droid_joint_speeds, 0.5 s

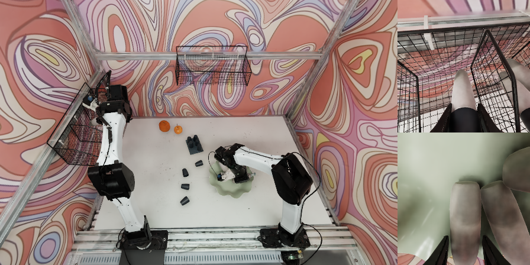R joints 40 111 76 -70 22 -52, 264 -165 60, 6 -44 -90, 100 8 3, 41. L joints 9 109 120 -63 -49 -51, 423 497 332, 27 81 -52, 96 -26 9, 31. Camera -119 65 896, 63 0 -78, -1 -100 -1

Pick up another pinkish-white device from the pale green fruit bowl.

[0.00, 0.07, 0.01, -0.01, 0.00, 0.01, 0.58, -0.02, -0.07, -0.07, 0.07, -0.04, 0.05, 0.54]
